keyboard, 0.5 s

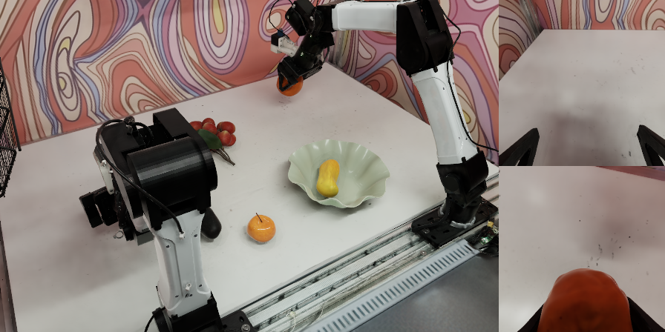R 120 555 1028, -29 90 33, 73 -1 68, 69. L -286 589 614, -60 42 68, 76 3 65, 95. Camera 659, 0 64 77, 100 -1 0

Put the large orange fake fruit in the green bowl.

R> d28 r26 s63 k1 q9 x5
